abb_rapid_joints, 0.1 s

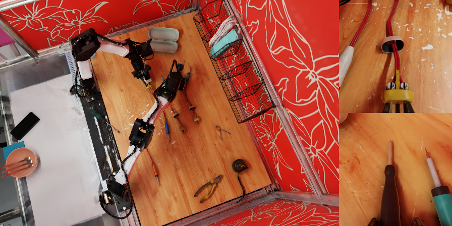R joints 44 159 134 -13 -6 -3, 500 186 13, 51 60 -62, 76 -65 0, 35. L joints 2 102 54 -34 46 77, 312 190 50, 13 -73 -67, -98 -18 2, 14. Camera 246 -350 1400, 9 24 -97, 94 -33 1
T_ROB_R: MoveAbsJ [43.8,159.2,133.7,-13.4,-5.5,-3.4], vmax, fine, tool0;
T_ROB_R: g_MoveTo 35.1;
T_ROB_L: MoveAbsJ [1.9,102.1,54.0,-33.9,46.5,76.9], vmax, fine, tool0;
T_ROB_L: g_MoveTo 14.0;

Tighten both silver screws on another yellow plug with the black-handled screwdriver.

T_ROB_R: MoveAbsJ [43.8,158.9,133.3,-12.6,-6.0,-3.6], vmax, fine, tool0;
T_ROB_R: g_MoveTo 40.9;
T_ROB_L: g_MoveTo 0.0;
